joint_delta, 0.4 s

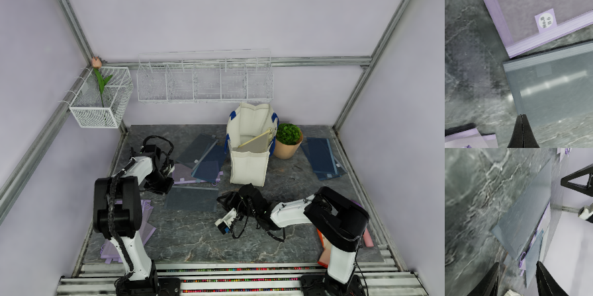R joints 48 108 45 30 -9 -96, 294 58 49, 44 71 -55, 29 47 84, 42. L joints 3 107 72 -52 7 19, 347 296 45, 4 -13 -99, -29 -95 11, 0. Camera -109 70 900, 63 -2 -78, -2 -100 0

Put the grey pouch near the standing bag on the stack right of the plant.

R500500500499501500501 L501558522498498501500
